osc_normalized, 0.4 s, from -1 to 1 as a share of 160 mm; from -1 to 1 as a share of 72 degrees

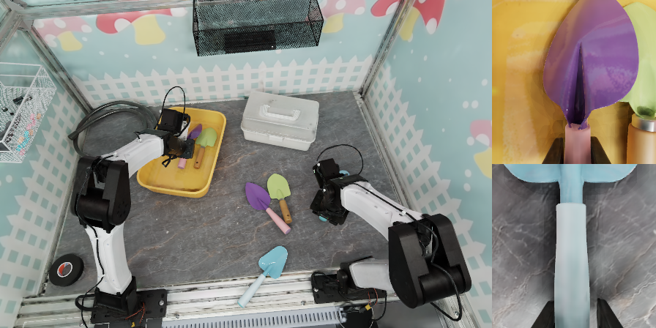R 213 -288 19, 12 -10 -99, -59 -81 1, 33. L 490 163 30, 45 -11 -89, -23 -97 0, 20. Camera -82 -26 845, 52 -2 -85, -8 -100 -2

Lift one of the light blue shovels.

[0.004, 0.019, 0.142, 0.009, -0.007, -0.001, 1.00, -0.033, 0.001, 0.129, 0.001, 0.000, 0.006, 0.09]
